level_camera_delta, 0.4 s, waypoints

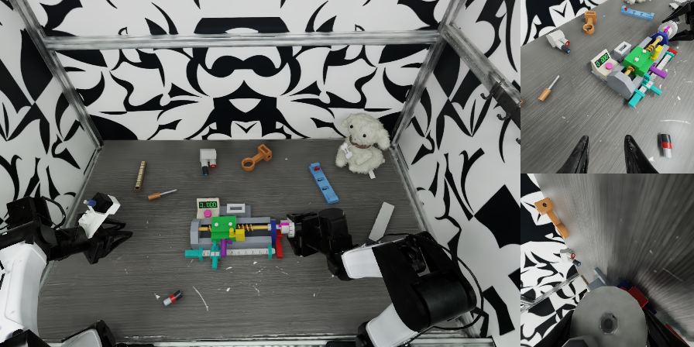R 90 798 461, -55 54 64, 2 78 -63, 62. L -333 664 374, 60 58 56, 67 1 -74, 30. Camera 861, 0 77 64, 100 0 0

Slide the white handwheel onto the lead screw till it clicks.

R496500500500500500486 L500500500500500500501
